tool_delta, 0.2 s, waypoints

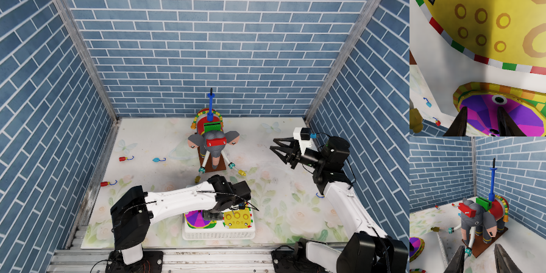R 266 581 448, -86 5 50, 50 0 87, 34. L 26 769 291, -15 95 28, 0 28 -96, 36. Camera 882, 1 77 64, 100 -1 0

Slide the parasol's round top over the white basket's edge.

R500500500500500500501 L507525467476516519501
